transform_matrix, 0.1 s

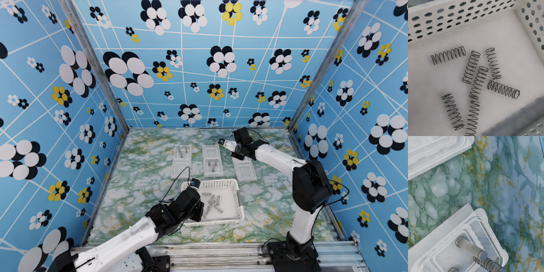R 471 -156 129, 62 0 -79, 71 -43 55, 15. L 187 71 138, 43 -47 -77, -47 -84 26, 30. Camera -74 84 878, 66 -7 -75, -10 -99 1
right matrix: 0.339 0.711 0.616 0.471 0.901 -0.434 0.005 -0.156 0.271 0.553 -0.788 0.129; gripper: 0.015
left matrix: 0.771 -0.469 0.431 0.187 -0.248 -0.844 -0.475 0.071 0.587 0.259 -0.767 0.138; gripper: 0.030

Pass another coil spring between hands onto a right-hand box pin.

right matrix: 0.338 0.712 0.615 0.473 0.901 -0.434 0.008 -0.156 0.273 0.552 -0.788 0.127; gripper: 0.000
left matrix: 0.864 -0.339 0.372 0.187 -0.193 -0.906 -0.377 0.073 0.464 0.254 -0.849 0.115; gripper: 0.029
